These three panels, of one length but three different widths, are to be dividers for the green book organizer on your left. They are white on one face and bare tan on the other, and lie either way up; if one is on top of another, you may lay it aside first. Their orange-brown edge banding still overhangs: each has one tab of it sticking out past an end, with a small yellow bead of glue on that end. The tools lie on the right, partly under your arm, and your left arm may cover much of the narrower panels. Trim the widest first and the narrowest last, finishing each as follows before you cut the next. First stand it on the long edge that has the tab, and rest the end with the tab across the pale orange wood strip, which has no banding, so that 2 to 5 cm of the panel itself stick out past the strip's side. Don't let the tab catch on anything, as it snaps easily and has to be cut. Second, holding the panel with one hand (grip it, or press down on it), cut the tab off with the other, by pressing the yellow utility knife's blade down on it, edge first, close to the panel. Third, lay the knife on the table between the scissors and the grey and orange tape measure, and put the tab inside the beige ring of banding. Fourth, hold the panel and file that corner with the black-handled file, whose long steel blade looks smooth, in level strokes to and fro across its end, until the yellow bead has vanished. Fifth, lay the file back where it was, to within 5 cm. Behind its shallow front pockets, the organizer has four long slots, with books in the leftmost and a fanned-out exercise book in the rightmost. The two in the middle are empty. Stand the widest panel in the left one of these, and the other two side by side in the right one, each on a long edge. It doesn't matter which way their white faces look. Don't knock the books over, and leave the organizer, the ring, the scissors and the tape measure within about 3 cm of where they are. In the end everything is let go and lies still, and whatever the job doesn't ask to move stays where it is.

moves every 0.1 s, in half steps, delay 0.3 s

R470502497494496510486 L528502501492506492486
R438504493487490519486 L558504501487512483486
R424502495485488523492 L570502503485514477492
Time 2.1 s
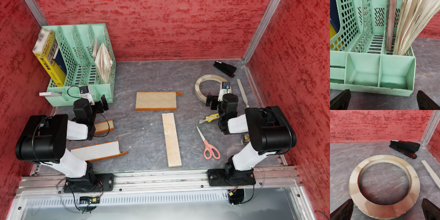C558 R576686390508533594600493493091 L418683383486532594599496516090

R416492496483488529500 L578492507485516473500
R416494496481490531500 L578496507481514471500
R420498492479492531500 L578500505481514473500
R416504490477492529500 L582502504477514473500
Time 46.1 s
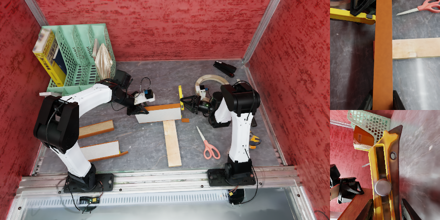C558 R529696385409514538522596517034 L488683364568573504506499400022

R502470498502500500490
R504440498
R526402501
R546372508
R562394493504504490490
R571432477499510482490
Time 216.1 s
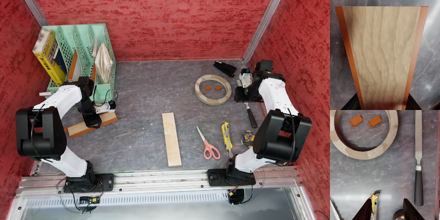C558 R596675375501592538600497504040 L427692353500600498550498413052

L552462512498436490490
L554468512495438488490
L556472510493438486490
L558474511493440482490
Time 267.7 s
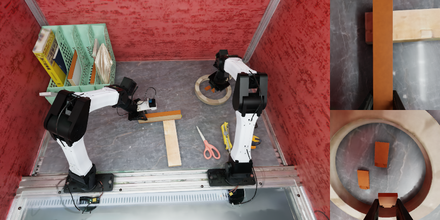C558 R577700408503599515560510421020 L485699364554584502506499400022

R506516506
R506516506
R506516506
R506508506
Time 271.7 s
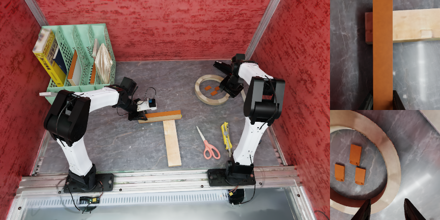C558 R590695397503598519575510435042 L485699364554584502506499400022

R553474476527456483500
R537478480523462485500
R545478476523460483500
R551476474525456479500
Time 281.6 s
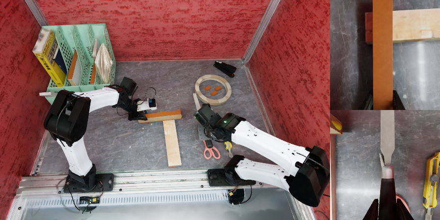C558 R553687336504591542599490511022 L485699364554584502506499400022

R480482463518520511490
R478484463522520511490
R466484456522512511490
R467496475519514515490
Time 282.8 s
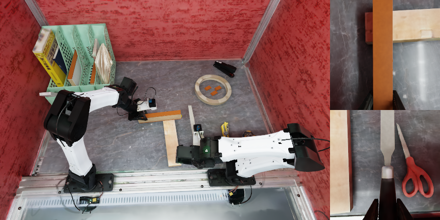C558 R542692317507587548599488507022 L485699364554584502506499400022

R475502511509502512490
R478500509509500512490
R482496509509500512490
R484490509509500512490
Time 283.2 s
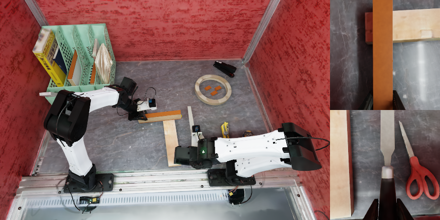C558 R541695317508587548599488506022 L485699364554584502506499400022

R486488509509500512490
R486486509510500510490
R488486509510500510490
R490486510510502508490
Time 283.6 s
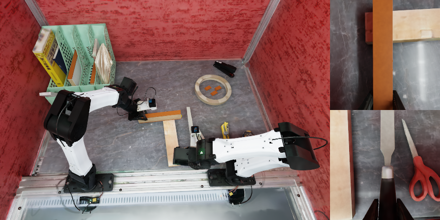C558 R540696317507587548599489506022 L485699364554584502506499400022

R492488508506502508490
R496492504504502506490
R498496502
hold
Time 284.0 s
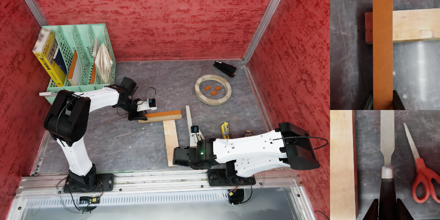C558 R539695318505586551599491505022 L485699364554584502506499400022

hold
hold
hold
R492508500
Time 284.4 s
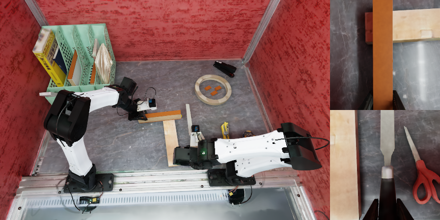C558 R539694318503585552600494505022 L485699364554584502506499400022

R482516499
R472520499500496498490
R464520498
R454510496500492506490
R446500498500488510490
R452492508500486504490
R461490518500486494490
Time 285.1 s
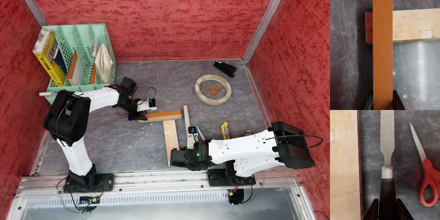C558 R536698318504585552600492506022 L485699364554584502506499400022

R467490529501486488490
R466488537501484486490
R466488541501486484490
R468488545501488482490
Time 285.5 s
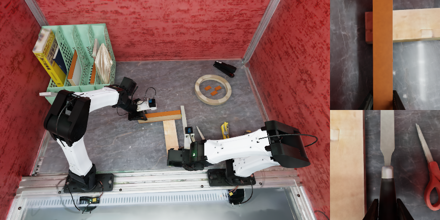C558 R534699319505585553599489507022 L485699364554584502506499400022

R491488530501498488490
R517490515500506494490
R527490487500506508490
R532488465499504518490
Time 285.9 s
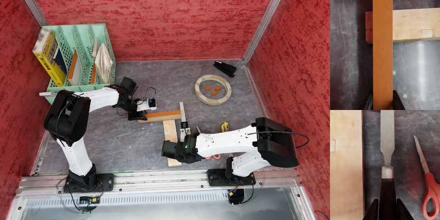C558 R533698325513584553598480508022 L485699364554584502506499400022

R530494453499502522490
R518500449497502522490
R499510466495504514490
R489518481496506506490
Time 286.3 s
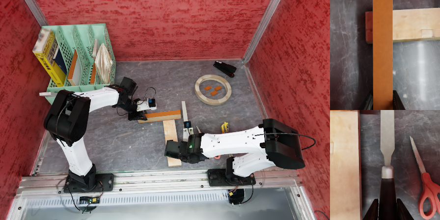C558 R535697323509584554599486507022 L485699364554584502506499400022

R468514491496500506490
R450510490496492508490
R454500502496488502490
R461496512496486496490
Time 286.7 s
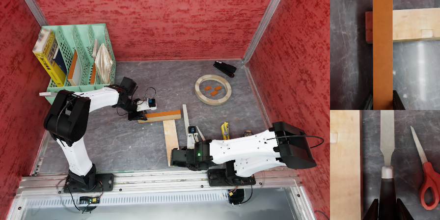C558 R536698319503584554599492507022 L485699364554584502506499400022

R469494525497488488490
R471492533497488484490
R470492539497488484490
R470490541499488482490
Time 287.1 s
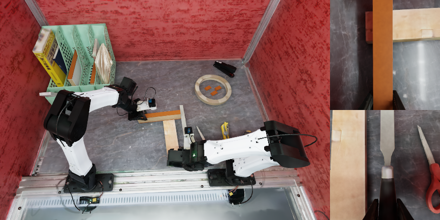C558 R533699320504584554599490509022 L485699364554584502506499400022

R495492526499498488490
R518494511500508494490
R527492483500506508490
R532490463499504516490
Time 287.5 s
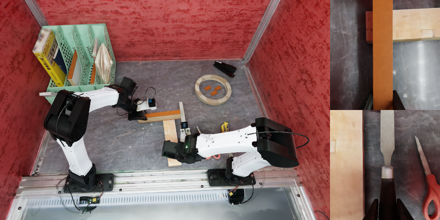C558 R533699325512584553598481508022 L485699364554584502506499400022

R528486453497502520490
R516486451497504522490
R501500466495506514490
R491514480494506506490
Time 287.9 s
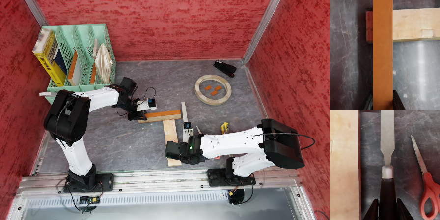C558 R535698323508584554599485507022 L485699364554584502506499400022

R474514489494500504490
R454510490494492506490
R456502500494488502490
R462498510494486496490
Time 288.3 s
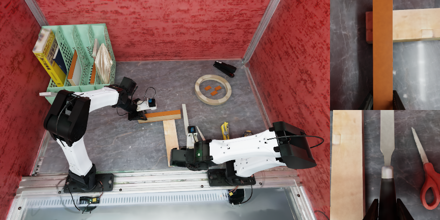C558 R535697319503584554600493507022 L485699364554584502506499400022

R471496523497488488490
R471494531497488484490
R470492537497488482490
R470490541497488482490
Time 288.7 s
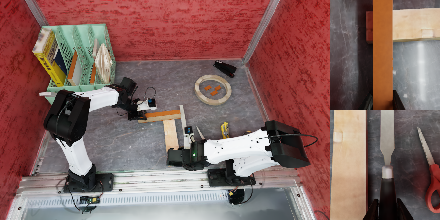C558 R533698320504584554599490509022 L485699364554584502507499400022

R495492526499498488490
R520494511500506494490
R527492483500506508490
R534490463499504516490
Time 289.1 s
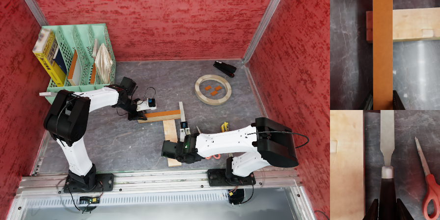C558 R532698326512584553598480508022 L485699364554584502507499400022

R528494451497504522490
R518500451495504522490
R501512466495506514490
R489518479494506506490
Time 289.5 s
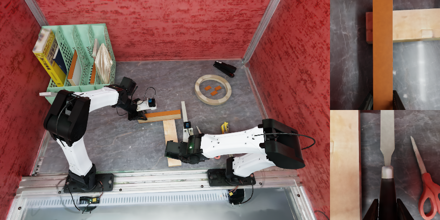C558 R535697323508584554599485507022 L485699364555584502506499400022

R468514489494500506490
R450508490494492508490
R452502500494488504490
R460496508494486496490
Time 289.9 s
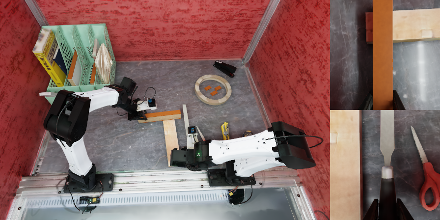C558 R536698319503584554599492507022 L485699364555584502506499400022

R469496523497488488490
R471494531497486484490
R470492537497488482490
R472492541497488482490
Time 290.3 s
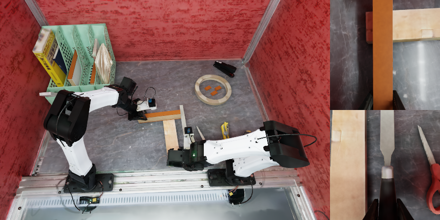C558 R533699320504584554599490508022 L485699364554584502506499400022

R483494513498496496490
R497496486498504508490
R500496464499504518490
R502498452497504524490
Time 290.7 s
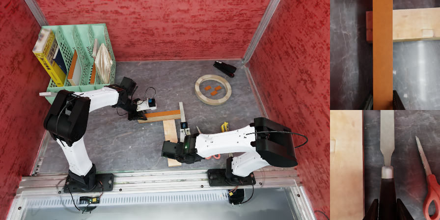C558 R532699325512584553598480508022 L485699364554584503506499400022

R510478464497504520490
R517460479495504512490
R528448493496506506490
R538442498494504498490
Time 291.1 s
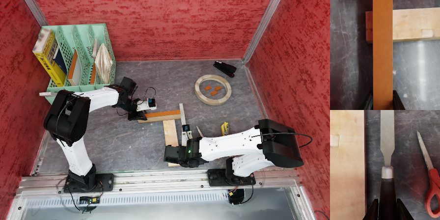C558 R533699321506584554599487508022 L485699364554584502506499400022

R545448520494502494490
R552456540494502490490
R558468553495498486490
R540478536495492486490
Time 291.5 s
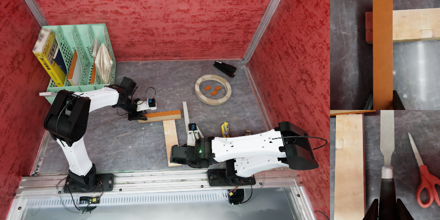C558 R536691320502584554600493506022 L485699364554584502506499400022

R529484527493488488490
R521486523492486490490
R517486527492490494490
R513486525494490496490
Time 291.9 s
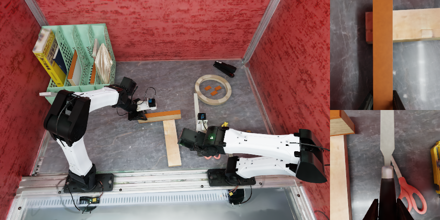C558 R546686329510583555599489500022 L485699364554584502506499400022

R503486520494488500490
R497486516496490502490
R491486516496490504490
R489486516498492506490
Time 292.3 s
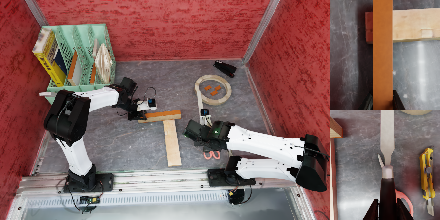C558 R551685333515583553598482501022 L485699364554584502506499400022

R489484518498492506490
R487484517500494508490
R485484515500494508490
R479484511500494510490
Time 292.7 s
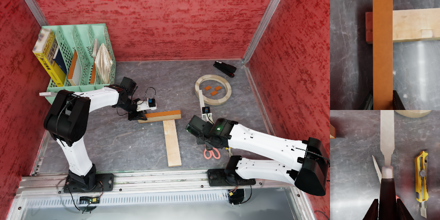C558 R554685335516584552598479503022 L485699364554584502506499400022

R478484509499494512490
R476484509499494512490
R476484509499496512490
R476486509499496512490
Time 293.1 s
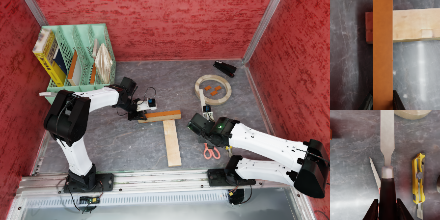C558 R555685336517584552597477504022 L485699364554584502506499400022

R480488507502498510490
R486494503500498506490
R494498502
hold
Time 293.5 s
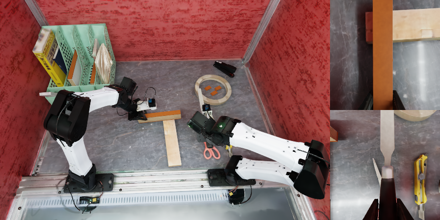C558 R554683337514584552598480505022 L485699364554584502506499400022

hold
hold
hold
R519490521498502500490
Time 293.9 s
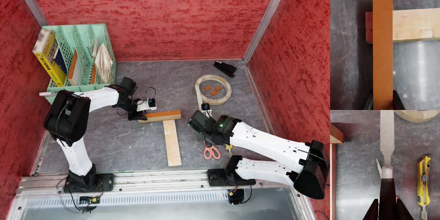C558 R552683337512585552598483506022 L485699364554584502506499400022

R538480542496502500490
R538478542
R536484546498492502490 L498470500
R534494548498486502490 L496440498
R544498558498488502490 L496410498
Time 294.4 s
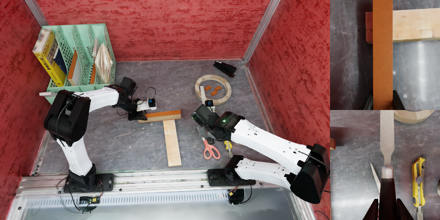C558 R557681341515585550598482501022 L485699364554584502506499400022

R524498545500486502490 L498416498
R520498549502484502490 L488414489
R524496555504484502490 L477422477
R539494566506486502490 L469416471494500504490
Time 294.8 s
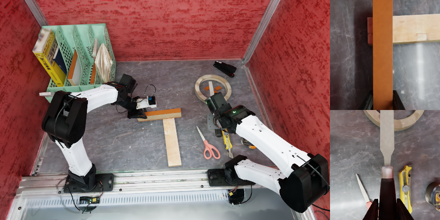C558 R567680348516586548598482498022 L485692365554584502506499400022

R524492553508488502490 L475428479
R528492545508484504490 L469434479498496502490
R538492542506484504490 L461446474496492502490
R558492545504488504490 L453446474494488504490
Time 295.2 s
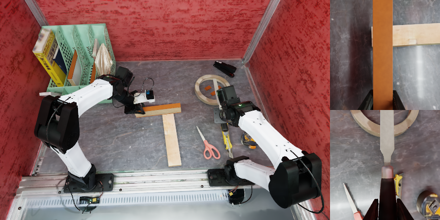C558 R574681355516587547598481500022 L483681363554584503507500400022

R564492543504488504490 L447450478496482504490
R560492541504486504490 L445460480498476504490
R562492539506484504490 L441470481498472506490
R562492541506484504490 L435486481494468508490
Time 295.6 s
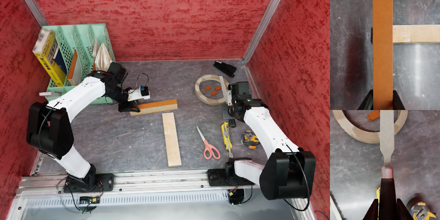C558 R584681360516587547598482500022 L478673361554584505511499401022

R564492541508484504490 L431500481492464510490
R564492543508484504490 L429506481489462512490
R566492543510484502490 L429506481491462512490
R566492543512484503490 L429502483493462512490
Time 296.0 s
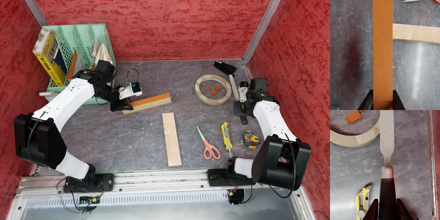C558 R599681363516588545598482500022 L470667360553584513524500403022

R566492541514484503490 L429502485493462512490
R558514539514486503490 L421504483491456512490
R550534538514486503490 L415506482491452512490
R525534533512486503490 L431508483491462512490
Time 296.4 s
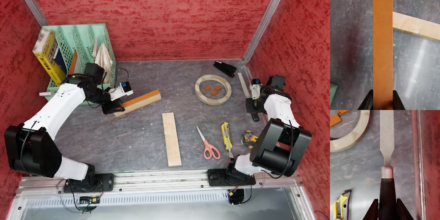C558 R612681367515588545598482501022 L460667358548585520541498409022

R505550526510488502490 L437506485494464510490
R491564522510490504490 L438508487494464510490
R485580513508492506490 L435508487494462510490
R487586511506492506490 L424506489494456510490
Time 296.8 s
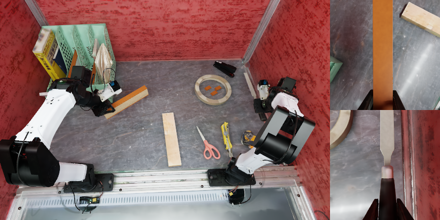C558 R622686370515587547598481502022 L450666357541587527559497419022

R491576514508494504490 L418506490494452510490
R495560520512494503490 L410510492492446510490
R493552520512494503490 L410512492492444510490
R489546516512494505490 L412512496492444510490
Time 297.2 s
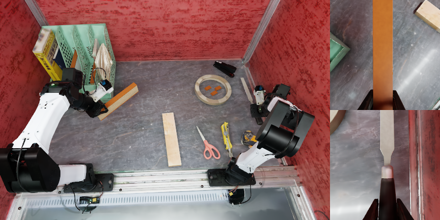C558 R622697371514587547598482504022 L441666356535588533573497432022

R487544511510494504490 L414512498494442508490
R486532507508494506490 L416512504496442508490
R484522503506494506490 L416512508498442508490
R482518497504496506490 L438506509502458508490
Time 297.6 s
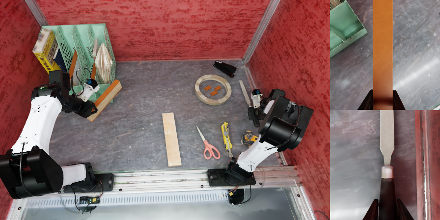C558 R623705372515586549598481504022 L428667356524589538589496454022

R480518495502496508490 L439506511502460510490
R480516495502496508490 L441508511502462510490
R480516497502496508490 L437508511500462510490
R482514495502496508490 L450508510500470508490
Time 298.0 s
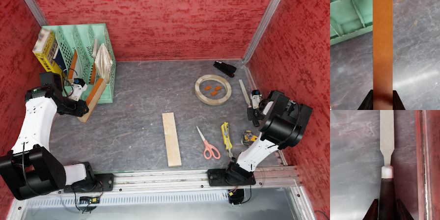C558 R624707373515585551598480504022 L418668356515590541597495477022

R486512497500498506490 L454508510500474508490
R490508496 L458508510500476508490
R494506496 L456508510500476510490
R496504494 L458508510500478510490
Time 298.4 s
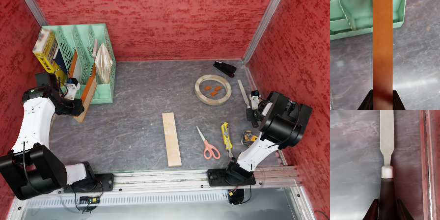C558 R623708373513584552598482505022 L413668357508590542599495491022

R498504494 L458508508500478510490
R498504494 L458508508500478510490
R498504496 L458506508498478510490
R498504496 L464506506498484510490
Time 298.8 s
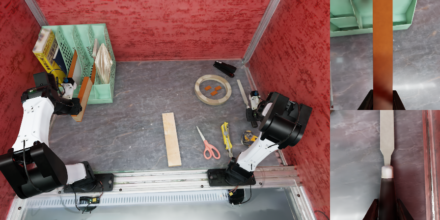C558 R622708374512584553598482506022 L410669358505590543600495499022

R498504496 L470504507500488510490
R498504494 L472500507502490510490
R498504496 L474498507502492510490
R498504496 L476500505502492510490
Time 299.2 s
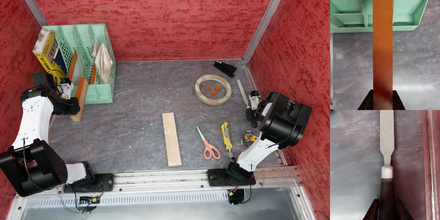C558 R622708374512584553598482506022 L407670358503591542600494506022

R498504496 L476500505500494510490
R500504494 L480500505500494510490
R500504496 L486500503500496506490
R498502496 L492498504
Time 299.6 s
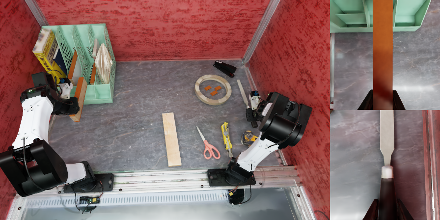C558 R622708374512584553598482505022 L406670358501591542600496507022

R498502496 L496498504
R500502496
R500502496
R500502496
